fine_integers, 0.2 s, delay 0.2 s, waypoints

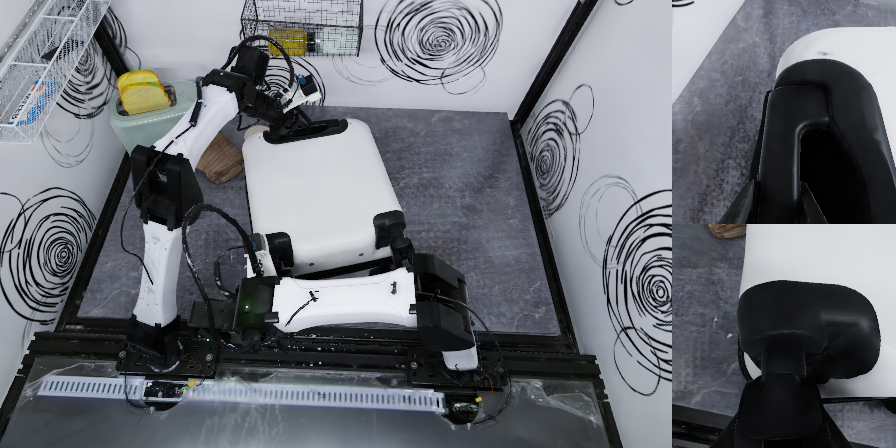R 121 75 182, 73 5 -69, 22 -96 16, 43. L 510 40 195, 22 -73 -65, -96 -28 0, 29. Camera -176 -43 894, 51 0 -86, 3 -100 2
12096,7450,18151,28022,4055,12173,4293,50975,4005,19451,19804,-14768,9126,2921

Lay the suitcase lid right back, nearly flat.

12910,9688,18093,28965,2492,13352,3607,50919,2904,19754,19981,-14430,9131,2280
